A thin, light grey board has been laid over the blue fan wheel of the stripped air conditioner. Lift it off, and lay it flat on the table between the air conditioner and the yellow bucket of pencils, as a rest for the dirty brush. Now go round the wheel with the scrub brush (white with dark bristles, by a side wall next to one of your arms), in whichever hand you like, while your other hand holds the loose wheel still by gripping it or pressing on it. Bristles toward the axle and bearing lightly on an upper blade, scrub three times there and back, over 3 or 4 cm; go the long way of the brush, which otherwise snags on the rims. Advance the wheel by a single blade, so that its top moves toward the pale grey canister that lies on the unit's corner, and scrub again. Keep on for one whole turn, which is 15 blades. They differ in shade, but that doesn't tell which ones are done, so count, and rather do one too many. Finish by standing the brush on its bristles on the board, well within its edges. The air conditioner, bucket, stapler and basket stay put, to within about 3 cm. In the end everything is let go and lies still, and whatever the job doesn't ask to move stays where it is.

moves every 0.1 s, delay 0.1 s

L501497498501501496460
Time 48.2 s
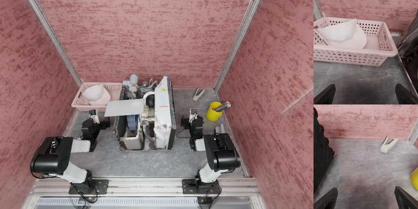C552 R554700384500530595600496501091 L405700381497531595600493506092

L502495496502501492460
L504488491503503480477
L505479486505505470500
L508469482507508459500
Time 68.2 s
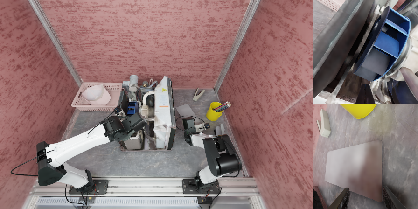C552 R560715371530568567536557426054 L463669347493575565587473541000

R511481477494500497500
R512476475493500497500
R519474475490495494494
R525473476488491493494
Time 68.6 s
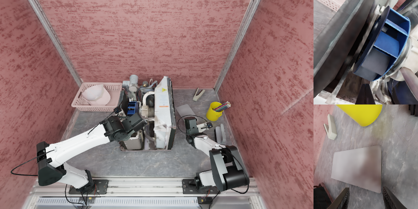C552 R562706367531566568538557427052 L463669347493575565587473541000

R533479479486482489500
R535484480485475487500
R536491480485468483500
R533493481486463482500
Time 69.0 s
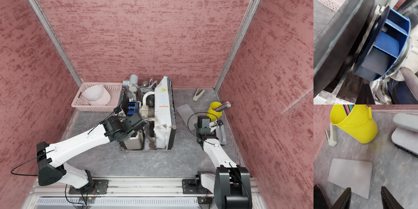C552 R575699363531568566551547428049 L463669347493575565587473541000

R531491482490460480500
R529489483492458479500
R527487483496457477500
R525486484498457476500
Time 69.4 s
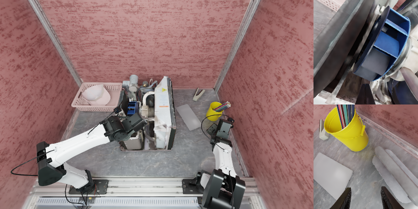C552 R591697356527569567577527442049 L463669347493575565587473541000

R521484487502459477500
R518483490504462478500
R509485495504468483500
R503487498504474488500
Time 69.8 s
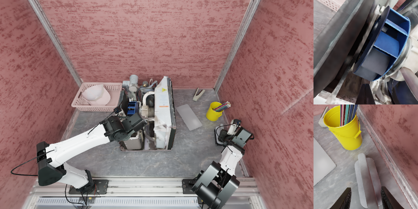C552 R603695349521565573594507467049 L463669347493575565587473541000

R495488502504481493500
R493490503504487498500
R492492502503492501500
R494493501502495503500
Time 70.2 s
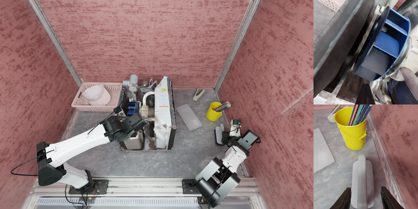C552 R604693349515561578599497484049 L463669347493575565587472541000

R495494501502497503500
R496494500502498504500
R496495500501499504500
R497497500501499503500
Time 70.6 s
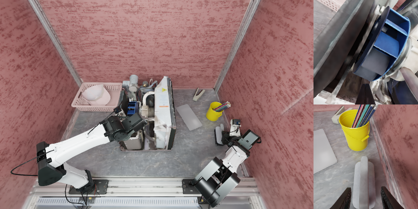C552 R604692349513560579599498486049 L463669347493575565587472541000

R498499500
hold
hold
hold
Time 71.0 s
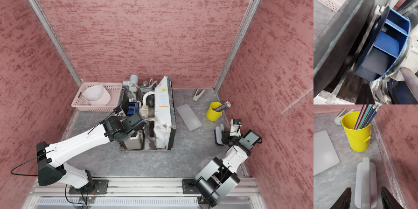C552 R603692349510560579599500487049 L463669347493575565587472541000

hold
R501503503501501500500
R501506505503501499500
R502514511505502499500
R501522515507502499500
R501529518508502499500
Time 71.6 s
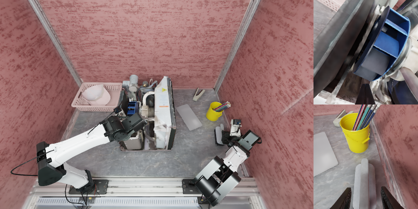C552 R604694351511558581599500486049 L463669347493575565587472541000

R503528520508503498500
R506521518508503496500
R508515515507503495500
R508508511506503495500
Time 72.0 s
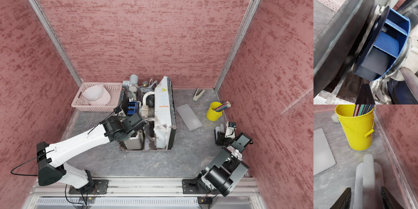C552 R603705355509556583599504486049 L463669347493575565587472541000

R506505508504502495500
R503502505503502496500
R501501502501502497500
R499503500
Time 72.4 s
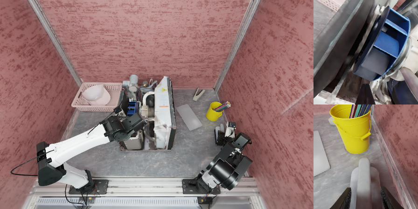C552 R605706358512552585599501486049 L463669347493575565587472541000

R498504499
R498504499
R498504499
R498503499
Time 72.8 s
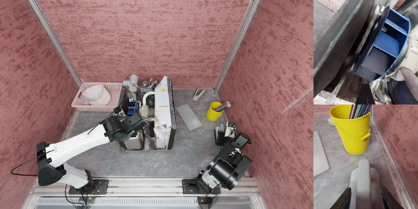C552 R605706358513552585599500485049 L463669347493575565587472541000

hold
hold
hold
hold
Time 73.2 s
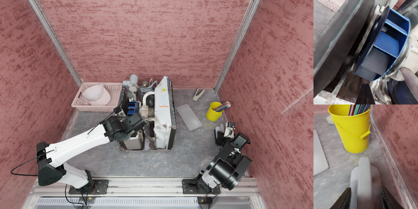C552 R605707357514552584599500484049 L463669347493575565587472541000

hold
hold
R499499500501499500460
R500499500501500500460
R500499500501499500472
